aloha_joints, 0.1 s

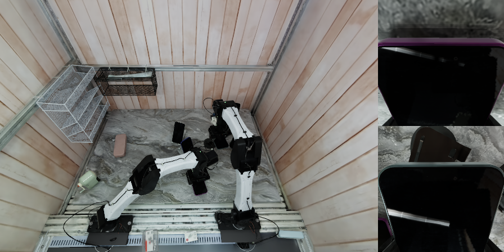R joints 10 121 116 -86 2 -5, 396 -244 143, -2 -1 -100, 25 -97 1, 71. L joints -62 140 119 -70 6 -78, 196 -118 13, -11 -2 -99, 26 -97 -1, 71. Camera -128 -63 888, 64 -1 -77, -2 -100 0
[-1.083, 2.448, 2.069, -1.218, 0.110, -1.361, 0.77, 0.173, 2.107, 2.027, -1.501, 0.029, -0.095, 0.76]

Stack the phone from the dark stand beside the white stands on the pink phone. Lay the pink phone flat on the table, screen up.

[-1.083, 2.448, 2.069, -1.218, 0.110, -1.361, 0.39, 0.173, 2.107, 2.027, -1.501, 0.029, -0.095, 0.32]
